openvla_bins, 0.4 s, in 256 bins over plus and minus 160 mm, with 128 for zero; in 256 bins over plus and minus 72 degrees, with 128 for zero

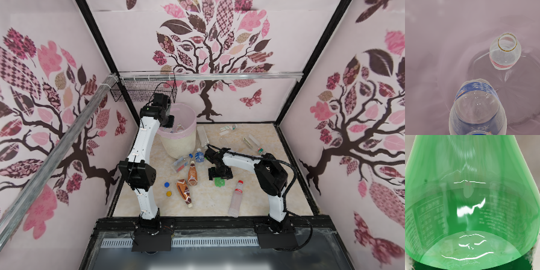R 105 265 896, 4 67 74, 100 -7 1, 87. L -205 -70 842, -4 8 100, 98 17 3, 22. Camera 897, -1 -64 -77

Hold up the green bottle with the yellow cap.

128 132 132 128 128 128 251 136 139 168 116 128 130 33
